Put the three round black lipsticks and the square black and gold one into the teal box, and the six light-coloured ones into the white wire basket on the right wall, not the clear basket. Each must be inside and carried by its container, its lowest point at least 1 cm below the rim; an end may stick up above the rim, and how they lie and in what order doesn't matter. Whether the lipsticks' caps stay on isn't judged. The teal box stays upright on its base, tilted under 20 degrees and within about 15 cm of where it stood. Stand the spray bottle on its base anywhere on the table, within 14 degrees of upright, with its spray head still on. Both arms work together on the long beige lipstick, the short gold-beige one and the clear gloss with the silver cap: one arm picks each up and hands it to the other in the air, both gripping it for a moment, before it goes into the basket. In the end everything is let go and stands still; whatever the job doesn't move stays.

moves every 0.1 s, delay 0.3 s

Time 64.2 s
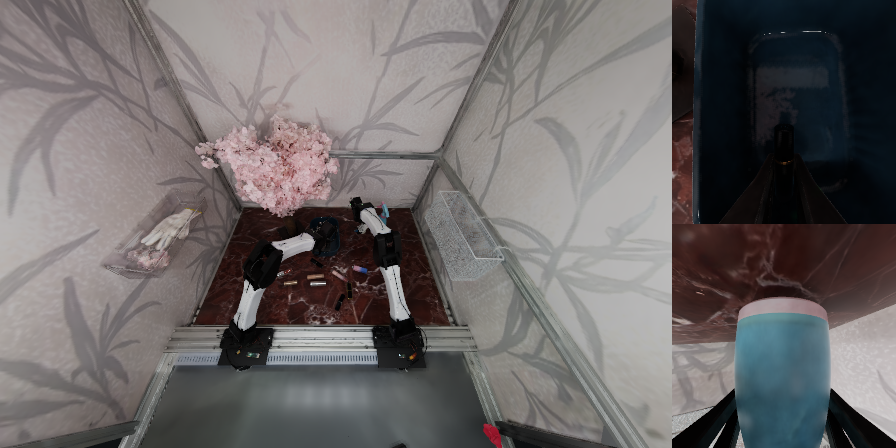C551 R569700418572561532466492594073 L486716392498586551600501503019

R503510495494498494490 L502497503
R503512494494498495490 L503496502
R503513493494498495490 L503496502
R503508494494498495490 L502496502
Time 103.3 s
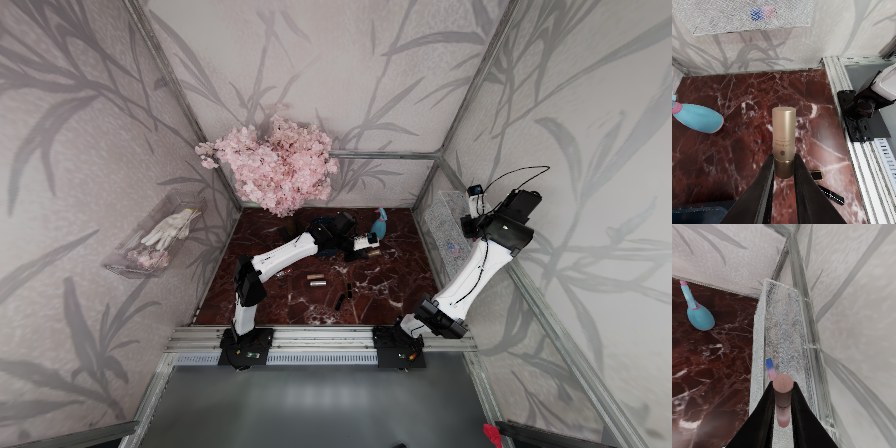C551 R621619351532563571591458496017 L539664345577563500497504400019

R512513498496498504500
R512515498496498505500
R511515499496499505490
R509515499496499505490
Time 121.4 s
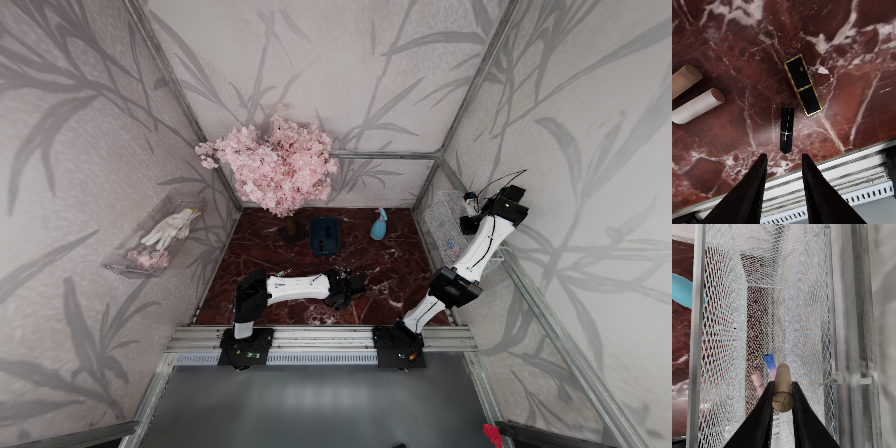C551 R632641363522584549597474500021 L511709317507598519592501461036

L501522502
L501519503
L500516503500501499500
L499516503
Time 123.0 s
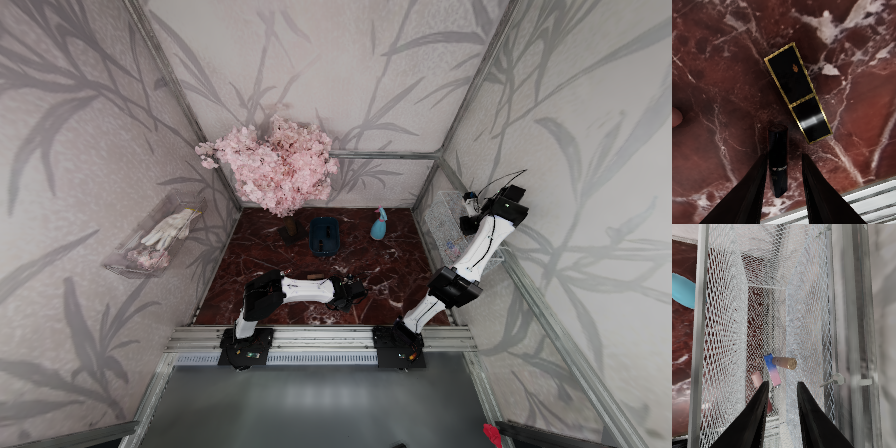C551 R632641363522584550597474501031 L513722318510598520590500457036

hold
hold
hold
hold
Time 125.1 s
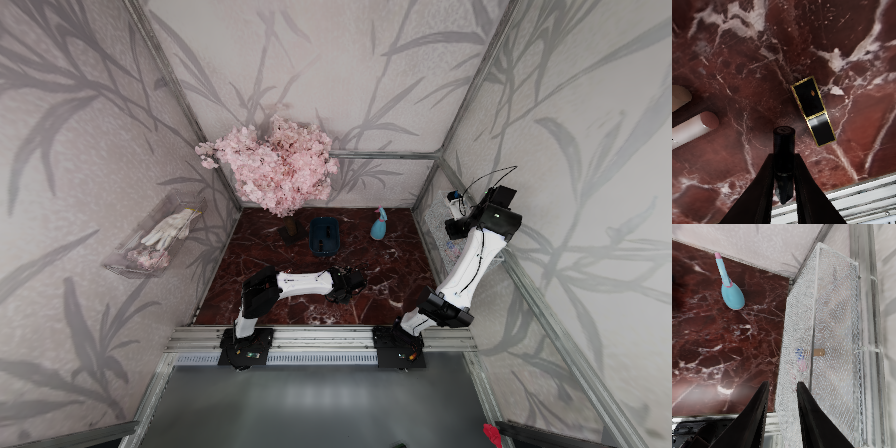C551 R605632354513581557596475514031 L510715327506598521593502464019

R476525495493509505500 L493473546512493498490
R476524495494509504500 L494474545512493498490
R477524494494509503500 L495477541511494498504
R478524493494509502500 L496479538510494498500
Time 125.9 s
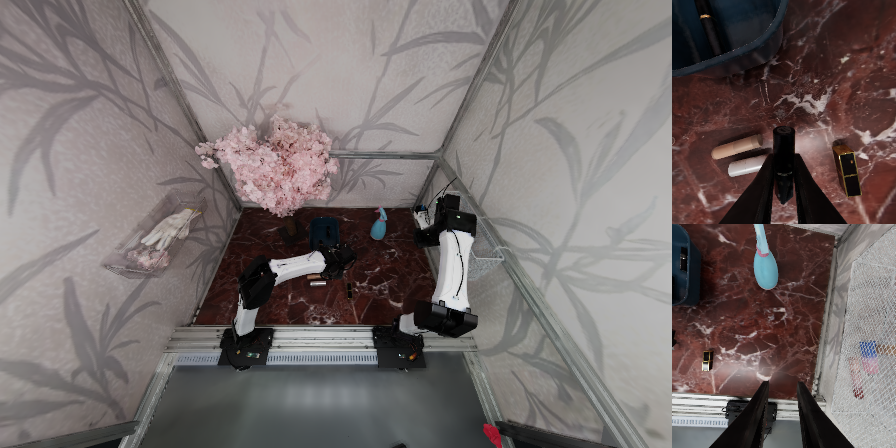C551 R584652351502593538599492514031 L502707351502594534598505480019

R480526490495509499500 L498484535508494499490
R481526492496509498500 L498483536508494498490
R482525494498509498500 L498482536509494498490
R482523497499508498500 L496482535509494498490
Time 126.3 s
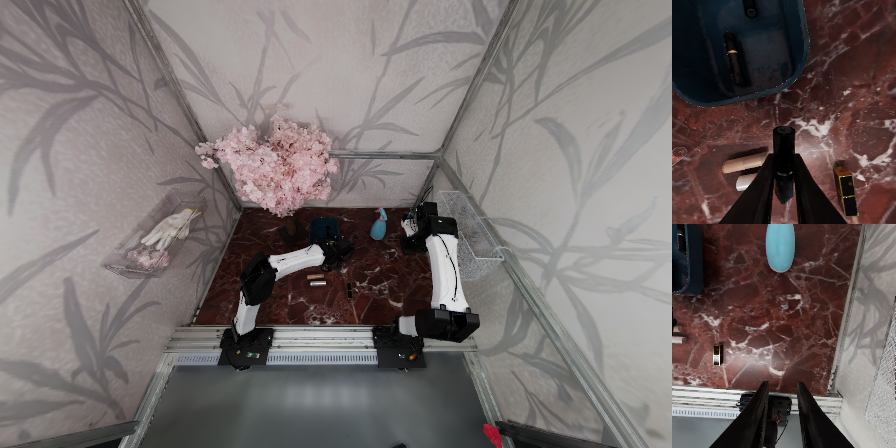C551 R574662347500596528599496513031 L501705360500592538599505487019

R484519500500508498500 L496482535509494498490
R485516502501508498500 L497482536509494498490
R486515503501507499509 L497482537509494498490
R485516503501507499509 L496483537509494498490
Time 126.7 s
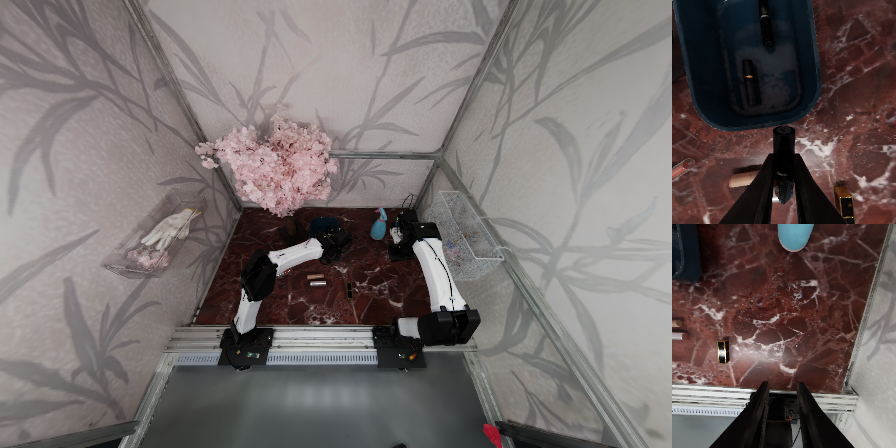C551 R565671345500597523599497512031 L499702369500591542600504493019

R485516504501507499505 L495485536509495498490
R484517504501506499500 L495487537509494498490
R484518504501506498500 L497492537508495498490
R484519504501506498500 L500496537508495498504
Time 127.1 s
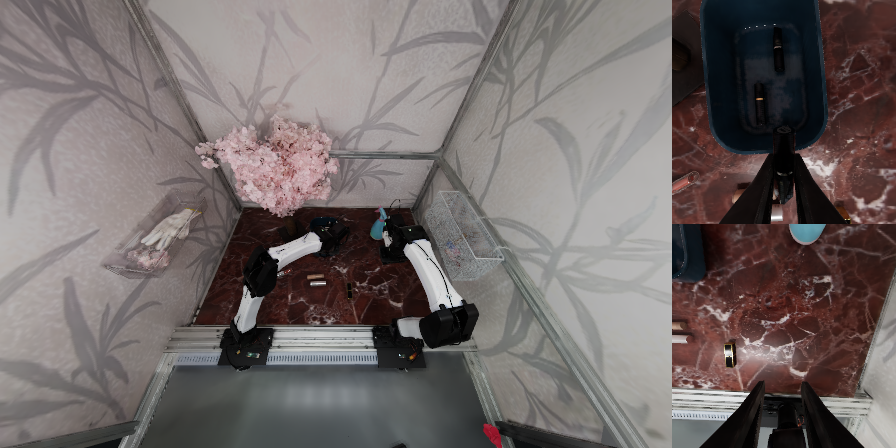C551 R558676345500598522599498510040 L496700379498589546600502499019

R484520503501506498500 L504504532507497498500
R484519503501506499500 L507509527506498498490
R484519502501506499500 L509514522506499498490
R484519501501506498500 L510515520506499498490
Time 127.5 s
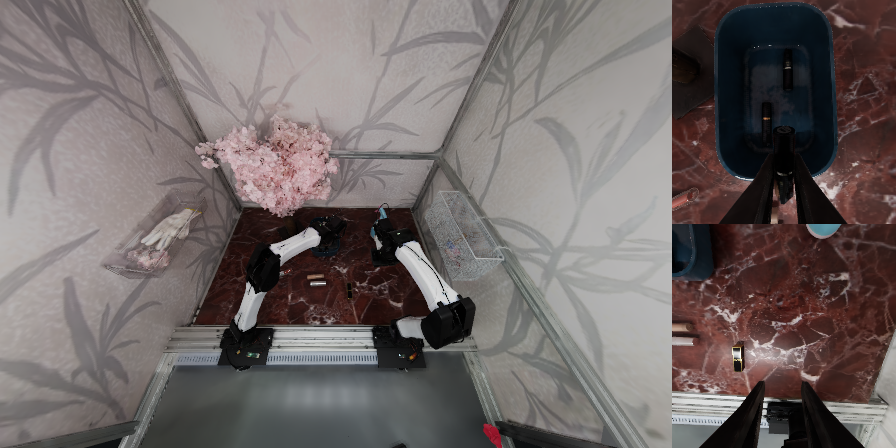C551 R550681345499598521600499510040 L494702387497588548600502504019

R484520500501506498500 L508515518506499497490
R484520499501506498500 L506517515506499498504
R485519498501506498500 L503518511505499498500
R485519497501506498500 L502518508504499499490
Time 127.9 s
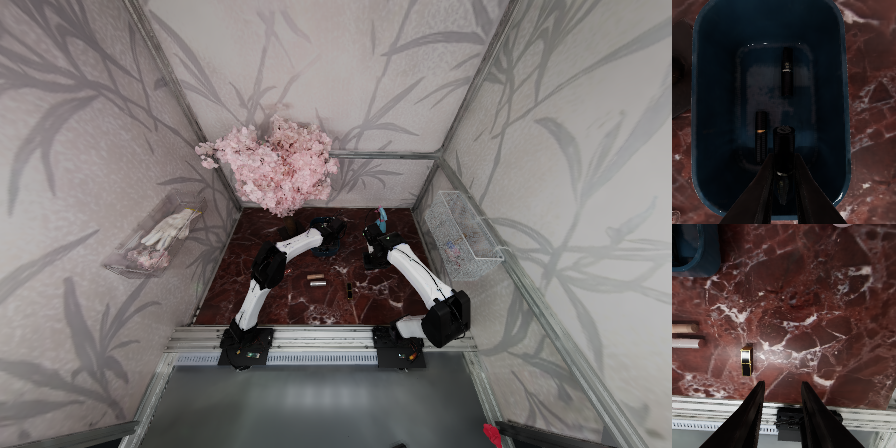C551 R543687343498598521600500510040 L496709391497587549600501504019

R486519496501506498500 L502511507504499499490
R486520495501506498500 L503504508504499499490
R487520494502506498500 L503498508504499499490
R487520493502506498500 L502497507504499499490
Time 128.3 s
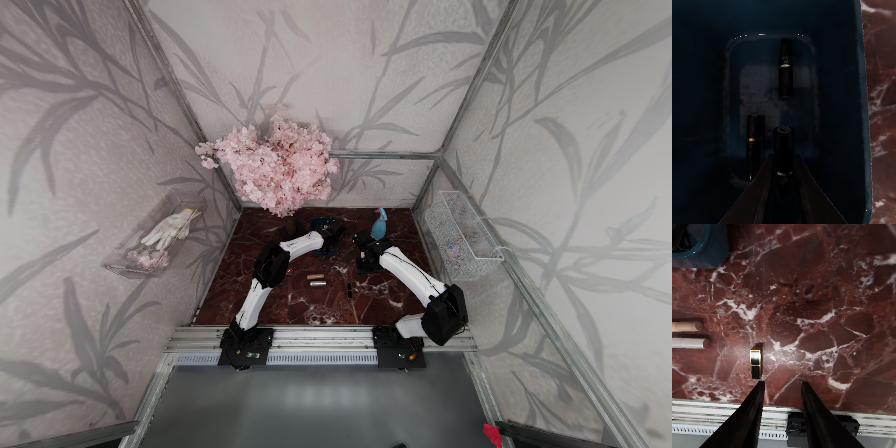C551 R536692341497598520600501509040 L496716391497587549600501504019

R488520492502506498500 L502498507504499499490
R488520492502506498500 L502498507504499499490
R490519493502506498500 L500499505
R492517494502506497500 L499500503
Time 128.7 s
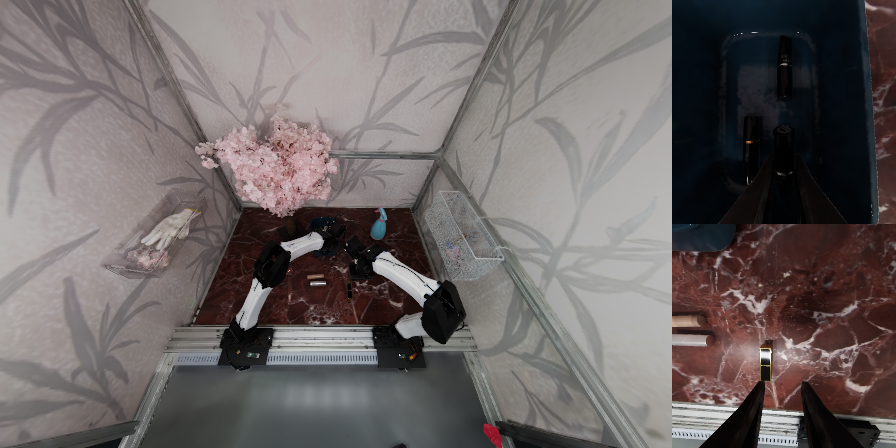C551 R530698336496598519600502509040 L496716392498586550600500504019

R495514496503506497500 L499501501
R499509499503505497500 L499500501
R502508500503505497500
R503508500502504497500
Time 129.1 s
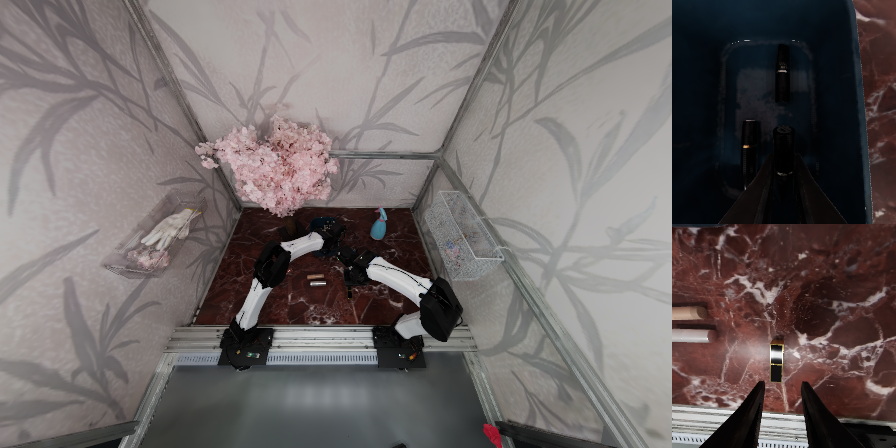C551 R525703332496598519600503508040 L496715393498585553600499505019

R503509499502504496500
R502509498502504496500 L500500500499500500504
R502509498502504496500
R503510498502503496500 L500500500499500500490
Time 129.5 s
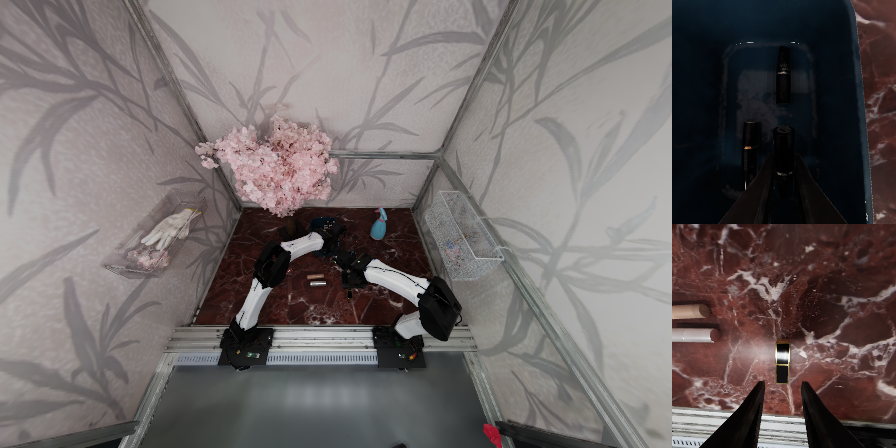C551 R523704331495598519600504506040 L496715393498585553600499505019

R505508500502503496500
R506506502502503496500 L501498499
R507504503502503496500 L501497499
R507504503502503496500 L501497500
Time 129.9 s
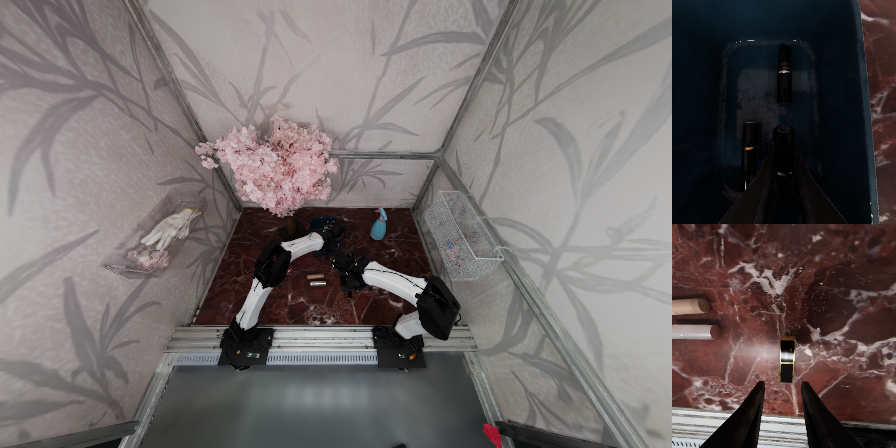C551 R521706329495598519600504506040 L496716393497585553600500505019

R507504503502503496500 L502497500
R508504503502503496500 L502497501
R507503502502503496500 L502496501
R505502501501502497500 L502497501501501499504
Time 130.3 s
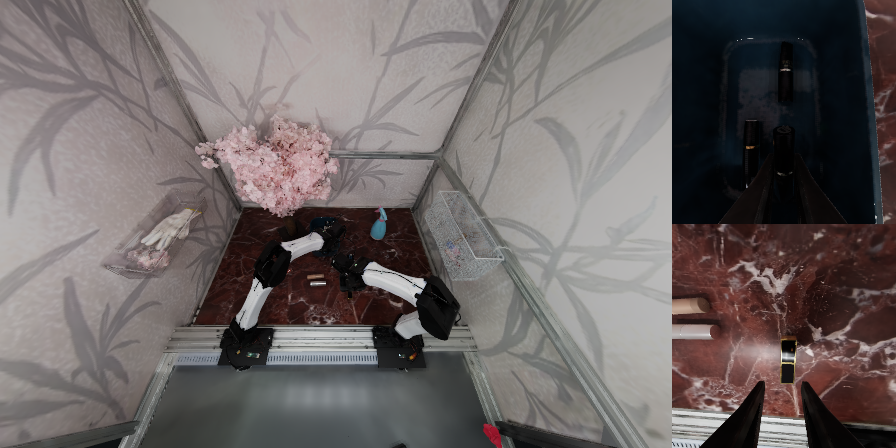C551 R521706330495598519600504506040 L496716393497585552600500505019

R503501501 L502498500
L502498500500500499490
L501498500
L502498500
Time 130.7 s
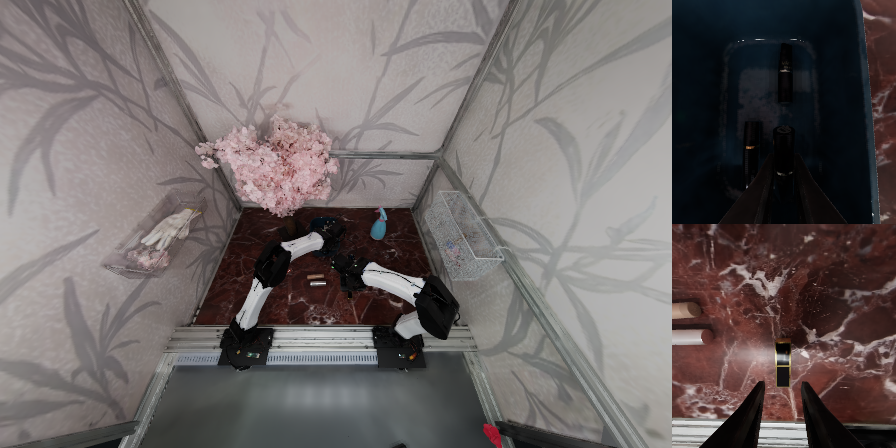C551 R523707330499598521600501503040 L496716393497585552600500505019

hold
L501498501
L501498501
hold
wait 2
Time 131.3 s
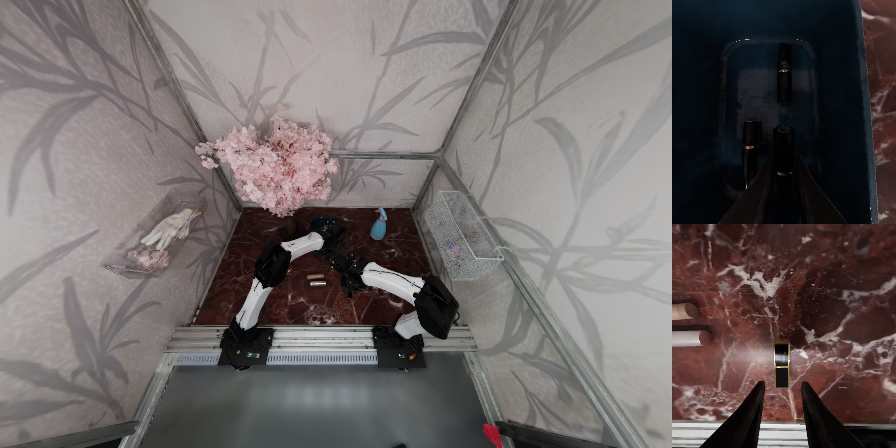C551 R523707330499598521600500503040 L496716393498585552600499505019

hold
R498508501 L500500500500500501515
R497516503 L500500499500500501515
R497524505 L499501499500500501511
R496525506 L499502499
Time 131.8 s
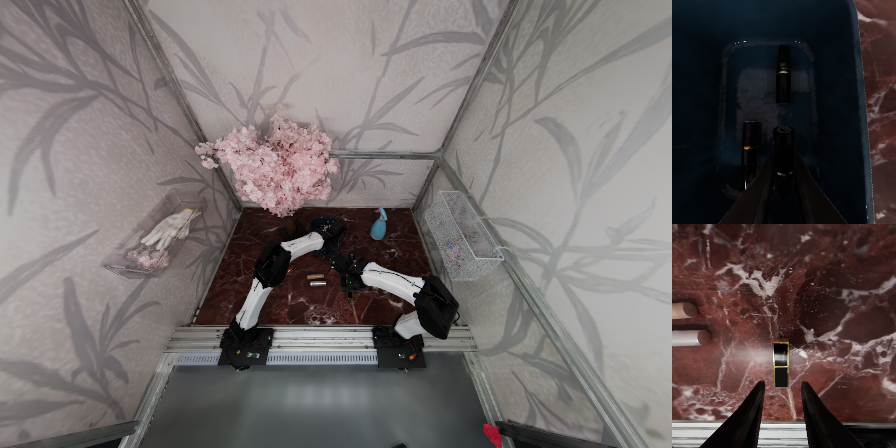C551 R523708330499598521600500503040 L496715394498585552600499505021

R494517507502500503500 L499503498
R493513508502500504500 L498503498
R493511507502500504500 L499503499
R495512506502500503500 L499502499
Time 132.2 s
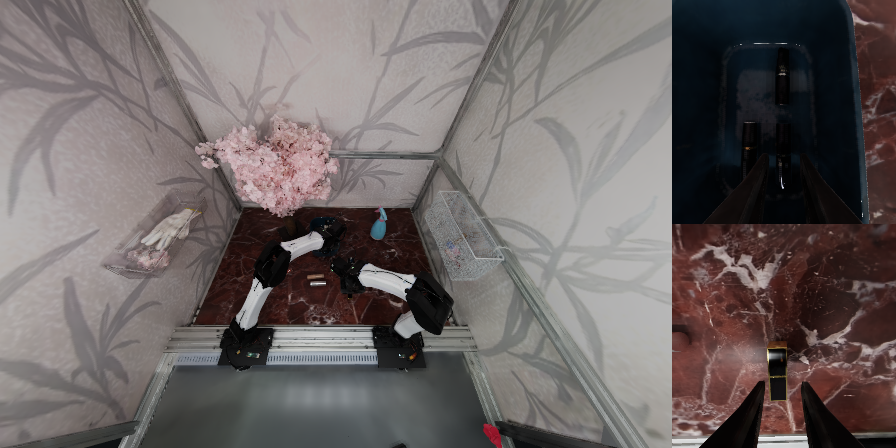C551 R524715330502598519600497503040 L497715394498585553600499505032

R496512504 L499502499
R496510504 L499502499
R496509504 L499502499
R497509504 L499502499
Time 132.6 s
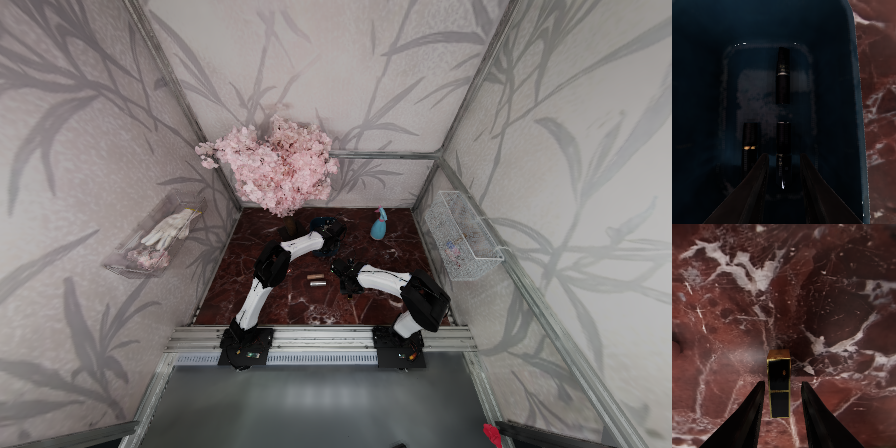C551 R523719330501598520600499502040 L496715394498585552600499505032

R497509504 L499502499
R497506504 L499502499
R497503504 L499502499
R497501503 L499502499
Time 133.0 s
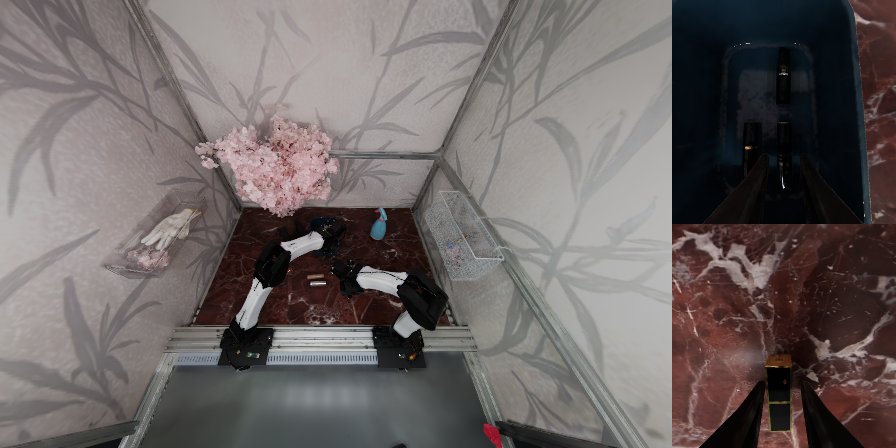C551 R523722331500598520600499502040 L496715394498585553600500505032

R498501503 L500502499
R498501502 L500502499
R499501502 L499502499
L499502499
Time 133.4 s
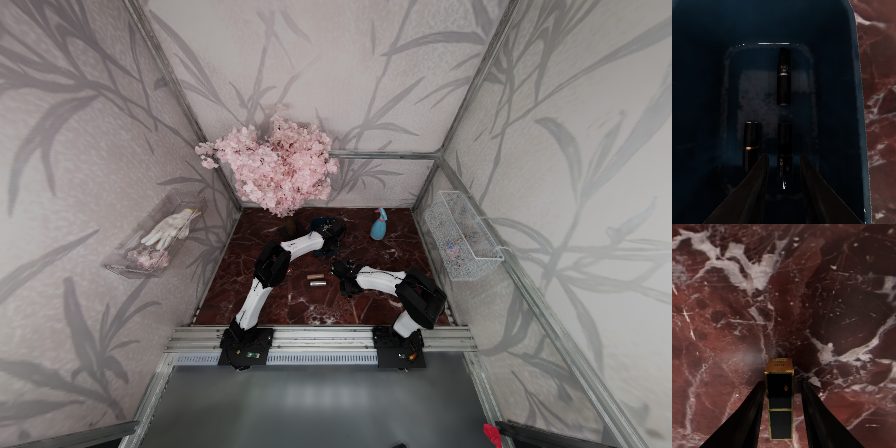C551 R523722331500598521600500502040 L496715394498585553600500505032

L499502499
hold
hold
hold
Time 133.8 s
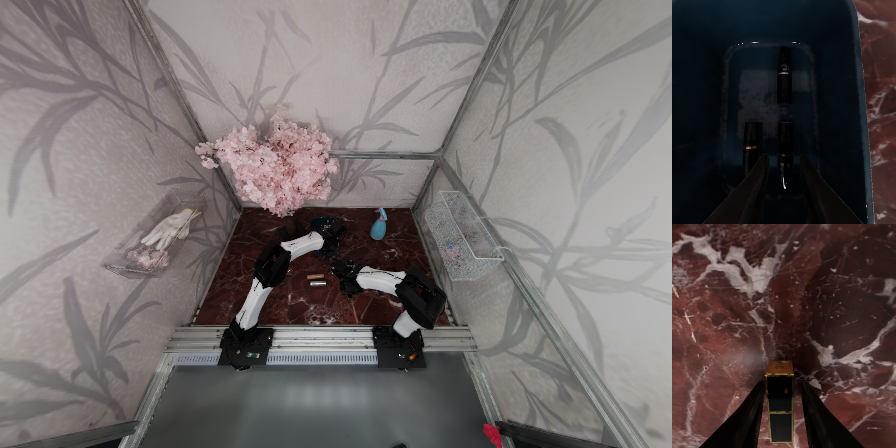C551 R523722332499598521600500502040 L496715393497585552600500505032

hold
hold
R500500499500500500474 L496486498
R500500500500500500474 L492472496
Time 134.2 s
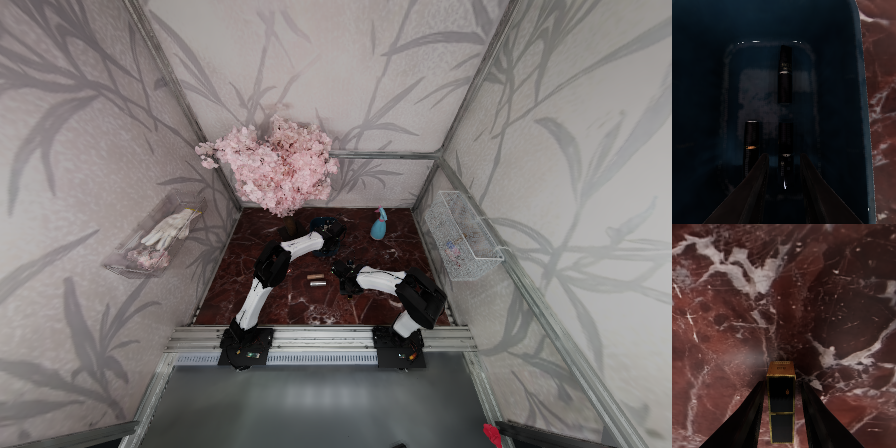C551 R523722332499598521600501503040 L496715393497585552600500505032

R500500500500500500486 L488458493
R500500500500500500493 L480451487500501500500
R500500500500500500493 L472446484
R500500500500500500493 L476456487
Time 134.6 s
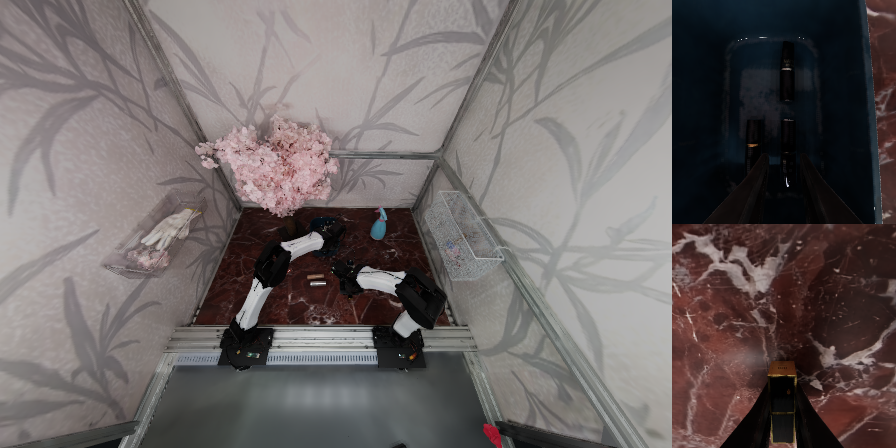C551 R523723332499598521600501503022 L494715392495586550600503505032

L472467486501500499500
L472476484
R499485503 L469482479499501500500
R497471506501499500490 L473477483
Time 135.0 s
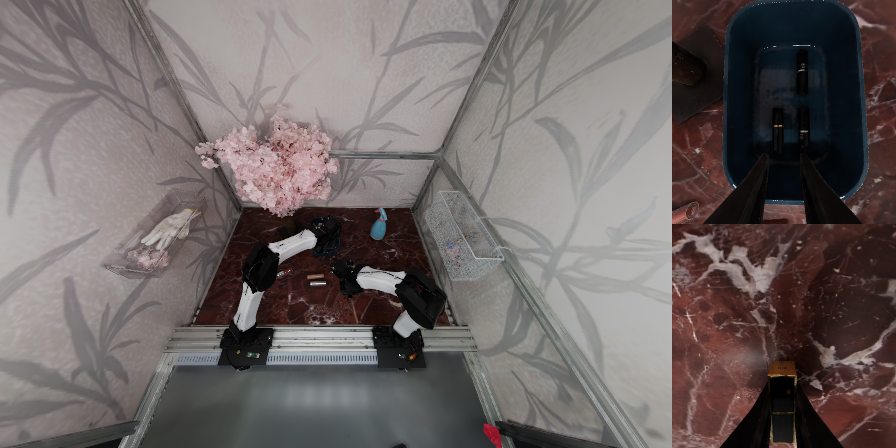C551 R523723332499598521600501503022 L488704387495586551600503505032

R495457510 L479474487502501497500
R494461509503499502490 L488477493503501496500
R494468518505498502490 L484481488502501496500
R494478526505497501490 L478484483501501497500
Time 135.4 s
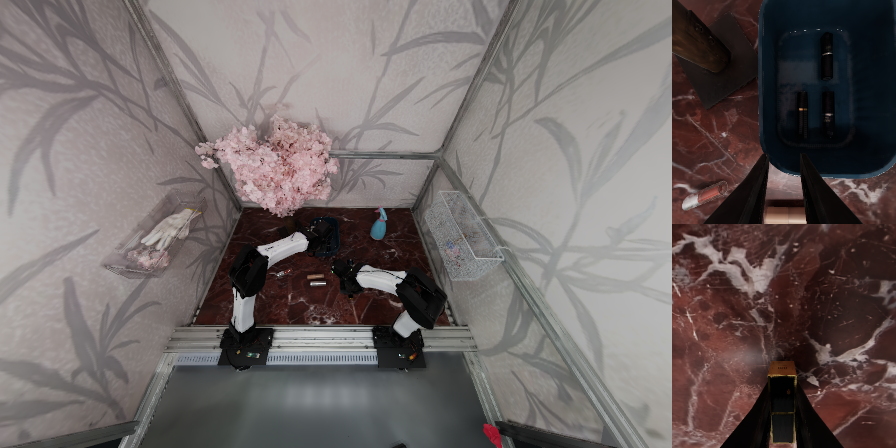C551 R522719333500598520600500503022 L477703380491587548600507505032

R491482537507497501490 L470485476
R486484544509497501490 L470482476502501497500
R485487542510497501490 L472484476502501496500
R486486542511497501490 L475487476502501496500
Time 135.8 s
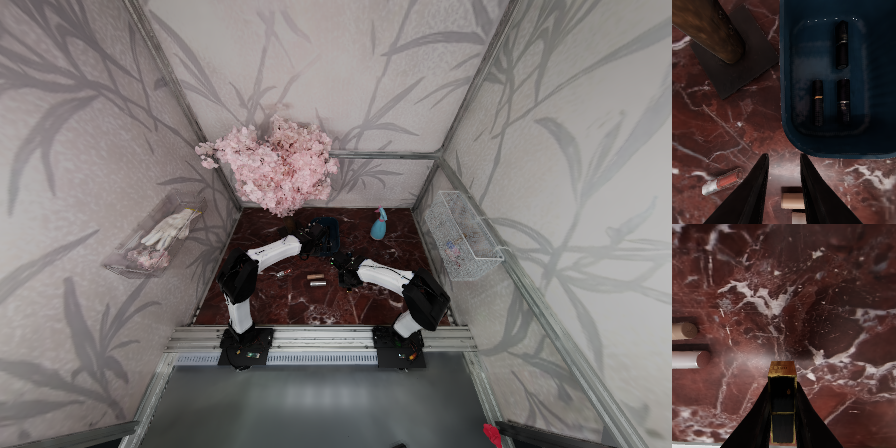C551 R520711340497597524600502504022 L470702373490588546599509505032

R486484540511498502490 L477491479501501496500
R487483539512499502490 L478492481501502496500
R487482538512500503490 L479492485501502496500
R488482538512500503490 L480491487500502496500
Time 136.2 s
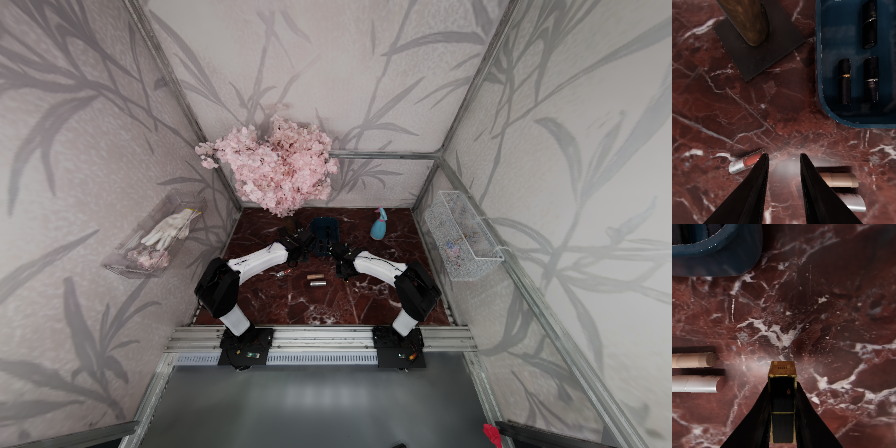C551 R517710350495596529600503507022 L459701364489588546599510505032

R488480539512501503490 L480489490500503495500
R487479539512501502490 L479488491499504495500
R487479539512501502490 L477487491499505495500
R488479538512502502490 L477486492498506495500
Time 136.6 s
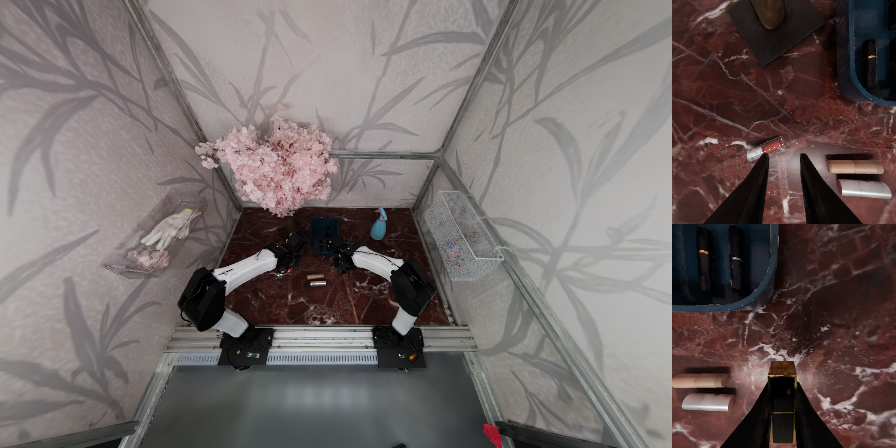C551 R514708358493593535600504507022 L451701359489589545599510505032

R490479538512502503490 L478484494498507495500
R490478538513502503490 L478483495497508495500
R490477539513502503490 L476478496498510494500
R490477539513502502490 L474474497499511494500
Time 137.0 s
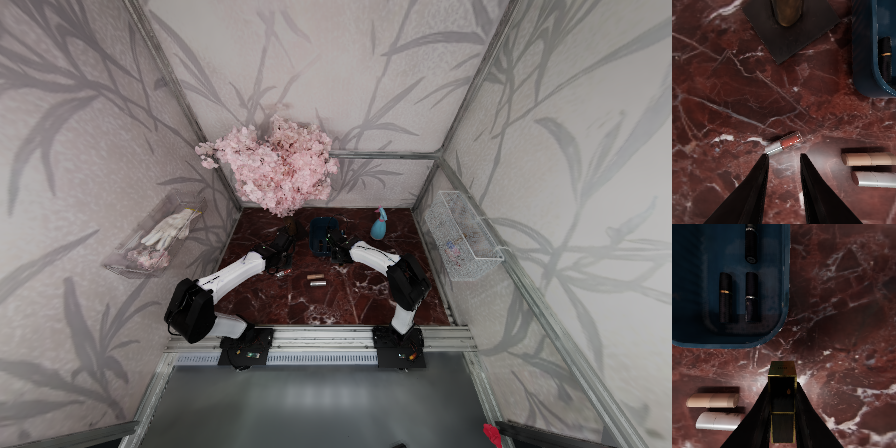C551 R511704367492590542600506507022 L442699357492590543600507503032

R490478537513502502490 L473467497501513493500
R491479535512502502490 L474462497503514493500
R492480531511502502490 L478459499505515493500
R492481531511502502490 L480457496508515493500
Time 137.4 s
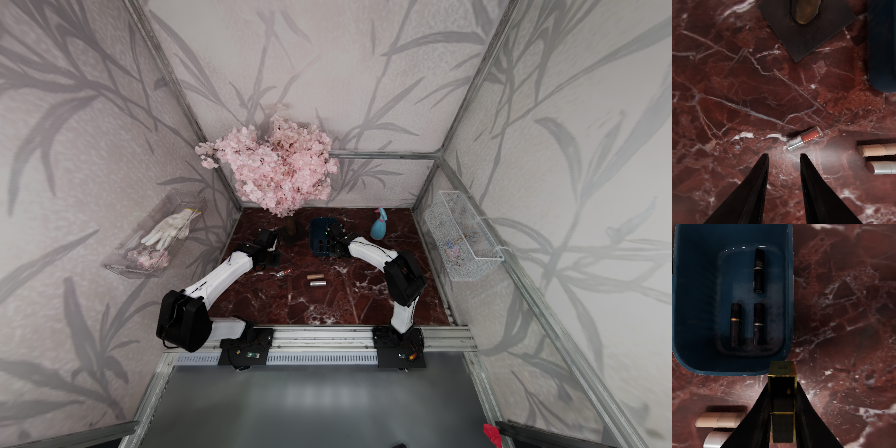C551 R509701376491587549600507506022 L431695356496592540600505500032

R491481530511502502490 L481456493509516493500
R490481530511503501490 L481456491510516494500
R488483530512502501490 L483453490513516495500
R487484530512502500490 L485452488514517497500
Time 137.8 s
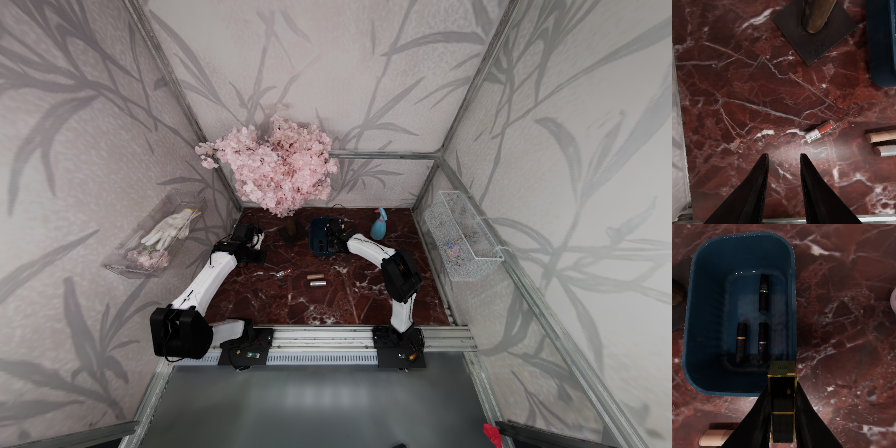C551 R508700382491584553600507506022 L419687355502591542600501493032

R486486528512502500490 L486453486515517498500
R481491526511501499490 L496462491513514498500
R477495524511501498490 L505473496510512498500
R474500520511500498490 L512481500507510497500
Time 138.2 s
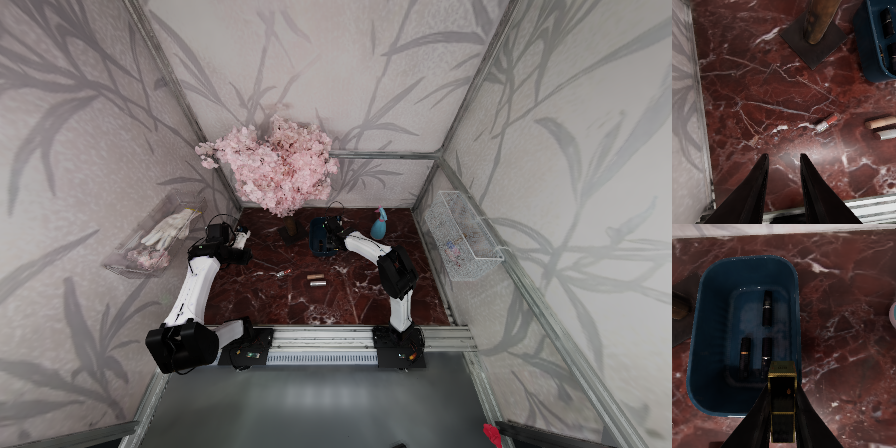C551 R505699388493581558600506505022 L409677351507587549599500485032

R474503516510500498490 L511483502506507497500
R481499513509501499490 L509482503507506497500
R486497514509501500490 L508482503507505497500
R489494514509502501490 L506484503506503498500
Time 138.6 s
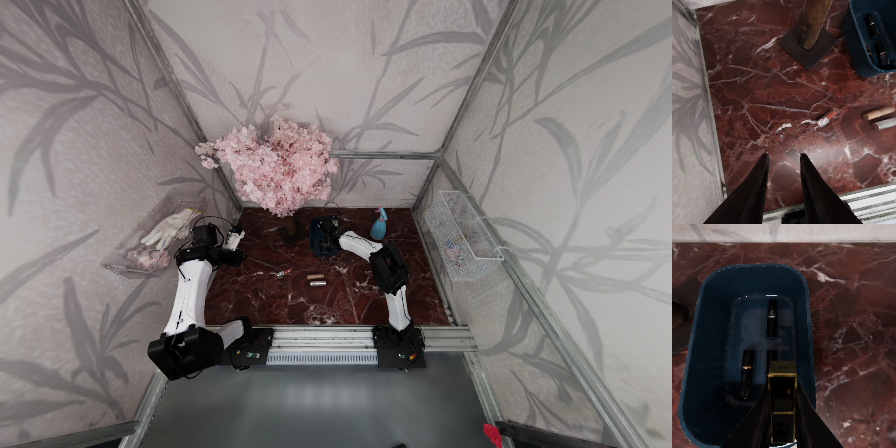C551 R500704391495579561600501506022 L409674350511586550598500479032

R489495514509501502490 L504489501504501499500
R489498511507501501490 L501494500
R490497509506501501490
R492498507506501501490
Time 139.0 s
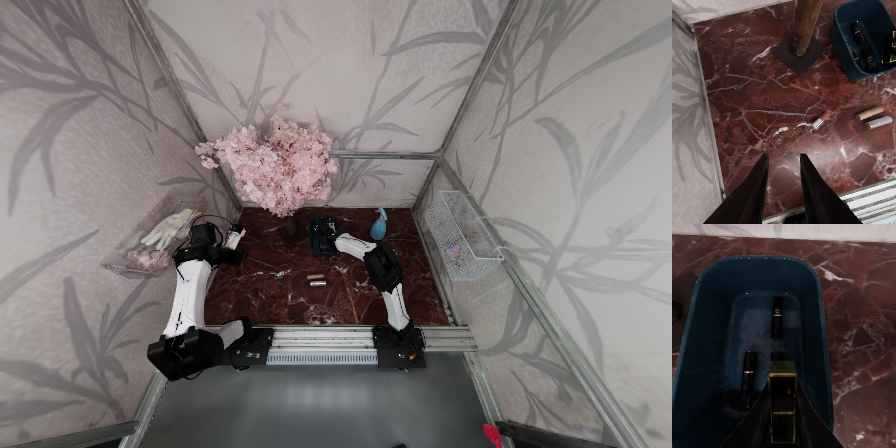C551 R498707393497578563600500506022 L411670350515583554597499475032

R493498507506501501490
R494499507506501502490
R495503505505501501490
R495503504504501501490
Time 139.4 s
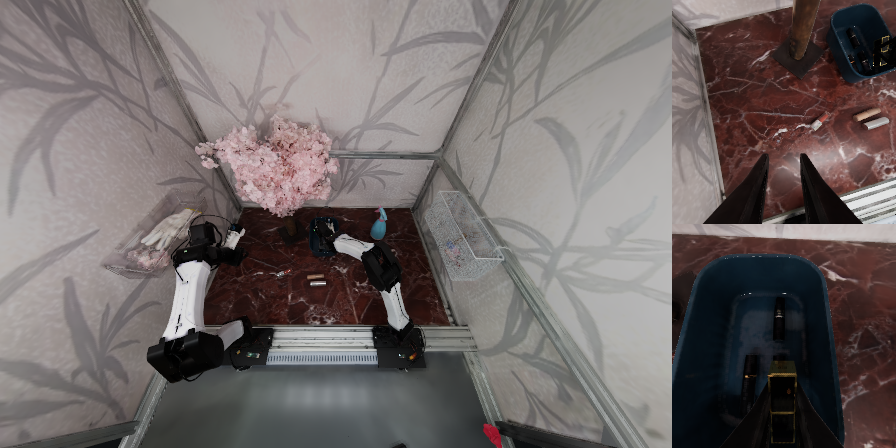C551 R497708394496577564600500506022 L411670350515582555597499474032

R495500505504501500490
R495497505504501501490
R495495505504501501490
R495495505504501501490
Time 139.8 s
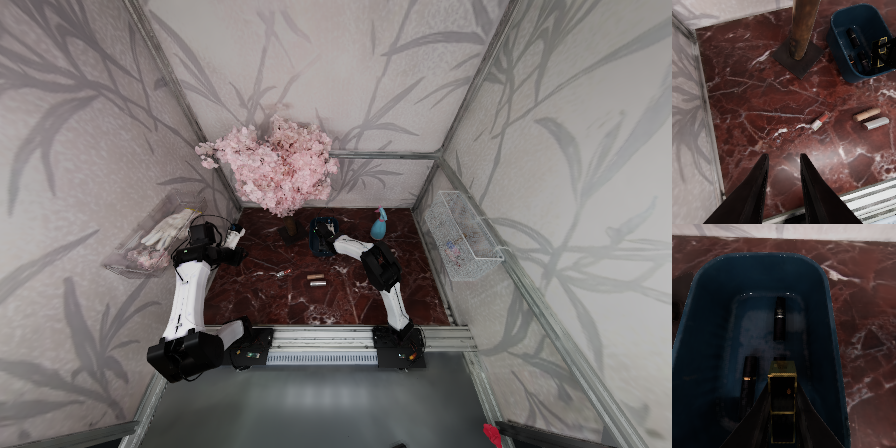C551 R497710394496577564600500506022 L411670350515582555597499474032

R495495505504501501490
R495496504504501501490
R496496503503501501490
R498497503
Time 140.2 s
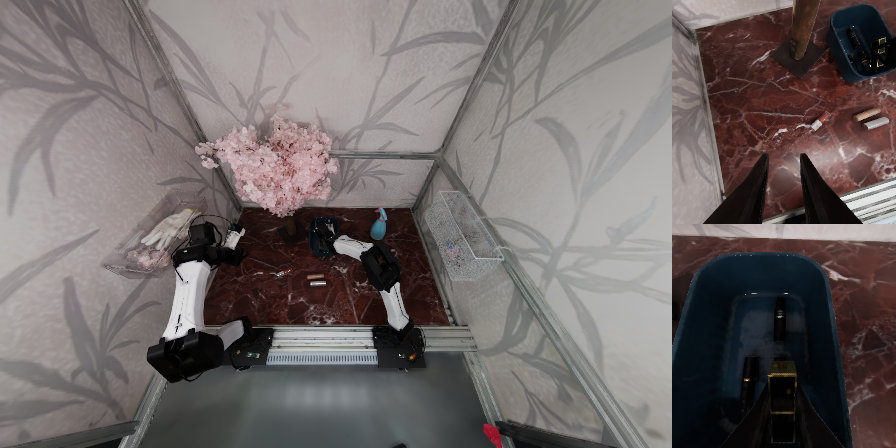C551 R497710394496576565600500506022 L411670350515582555597499474032

R499498502
R500499502
hold
hold
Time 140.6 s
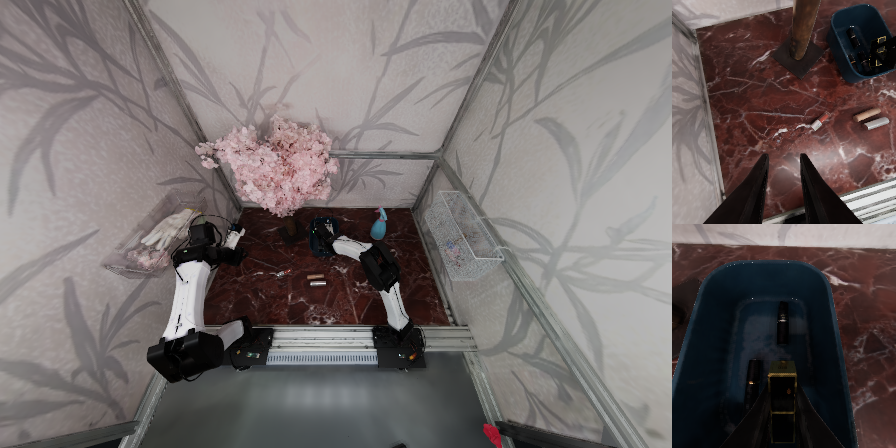C551 R496709395496574567600500505022 L411670350515582555597499475032

R500498501
hold
R500498501
R500498501
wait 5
R500500499500499500514
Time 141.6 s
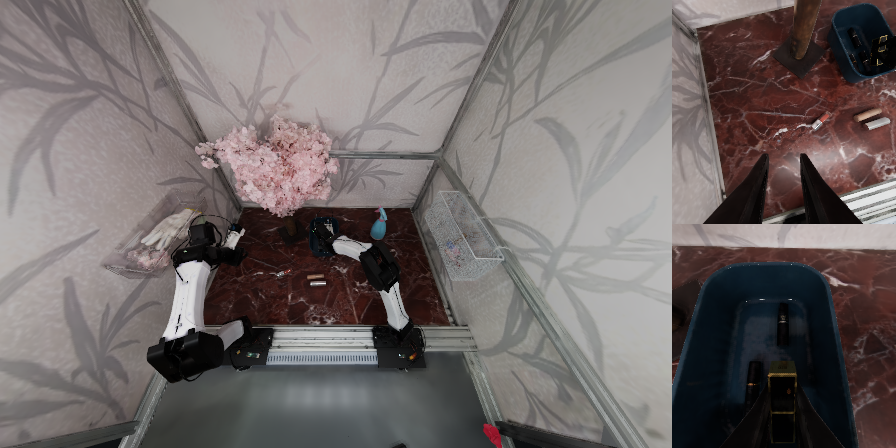C551 R496709395496574567600501505022 L411670350515582555597499475032

R500500499500499500514
R500500499500499500511
hold
hold
hold
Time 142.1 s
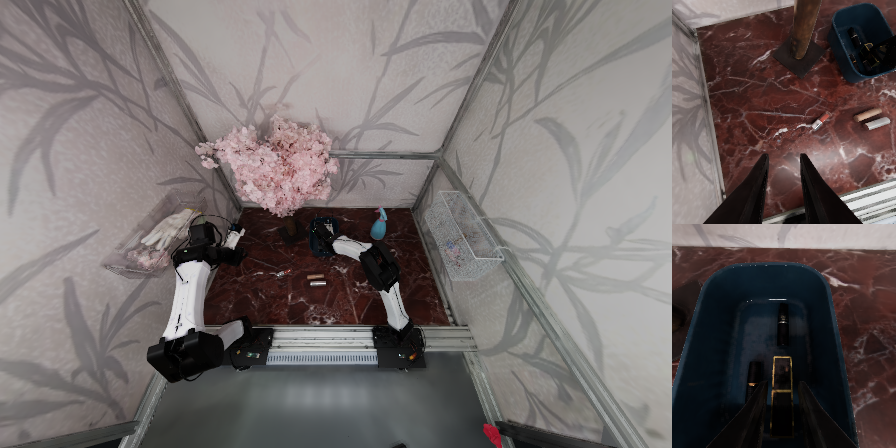C551 R496709395496574567600501505034 L411670350515582555597499475032

R496488492497496496500
R492476486495492492500
R489474479492488488500
R486478472491484485500
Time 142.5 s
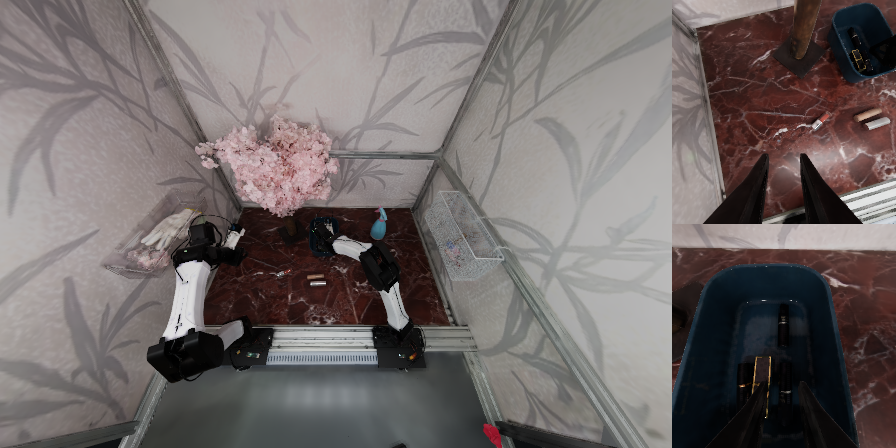C551 R496709395496574567600500505034 L411670350515582555597499475032

R490490464489482482500
R495498461487481480500
R497499461487481480500
R497497463487481481500
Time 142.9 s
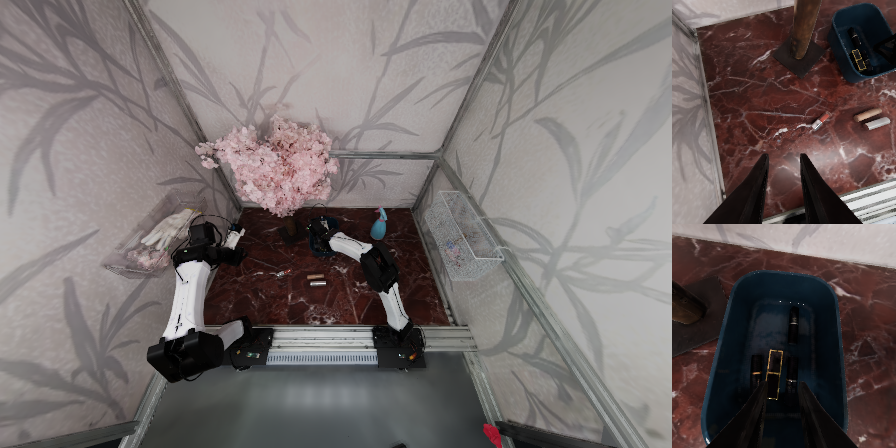C551 R490702390496578563598491518034 L411670350515582555597499475032

R498498463487480481500
R499501461486480481500
R501504460486480480500
R501506460486479480500
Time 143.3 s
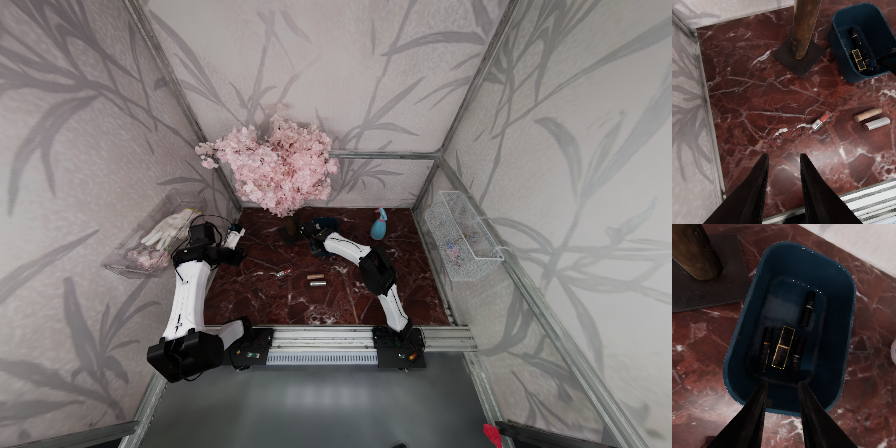C551 R487700381498583555591478536034 L411670350515582555597499475032

R501508460486479480500
R501510460485478479500
R502512461485477479500
R502511461485477479500
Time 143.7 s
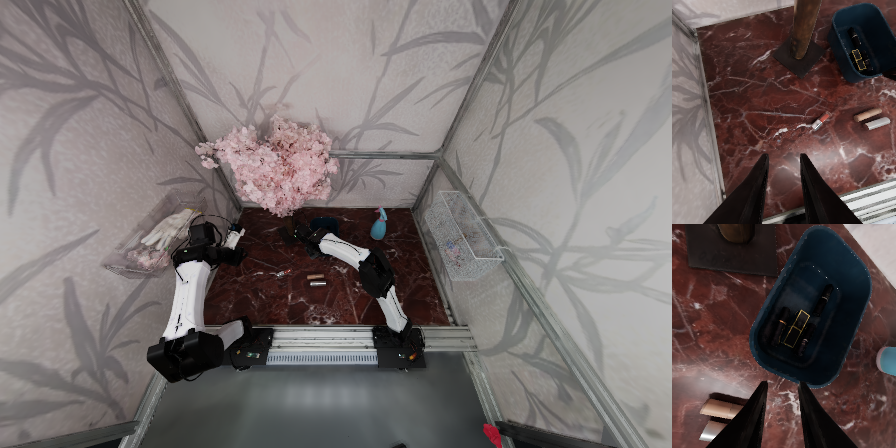C551 R485698371501588548578469555034 L411670350515582555597499475032

R503512462486476480500
R503511462486476481500
R502512463486476481500
R501513464486475482500
